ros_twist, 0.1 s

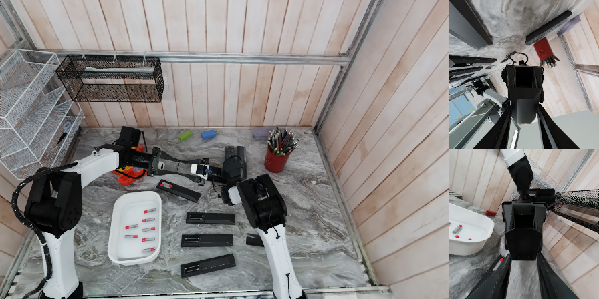R 440 43 131, 9 99 11, 86 -14 49, 40. L 432 63 151, 0 -96 -27, 88 -13 46, 40. Camera -86 -97 879, 64 -1 -77, 2 -100 3

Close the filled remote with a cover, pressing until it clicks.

right_twist: {linear: {x: -0.008, y: 0.011, z: 0.000}, angular: {x: 0.00, y: 0.00, z: 0.00}}
right_gripper: {position: 0.076}
left_twist: {linear: {x: -0.002, y: -0.018, z: 0.006}, angular: {x: 0.00, y: -0.04, z: -0.04}}
left_gripper: {position: 0.034}
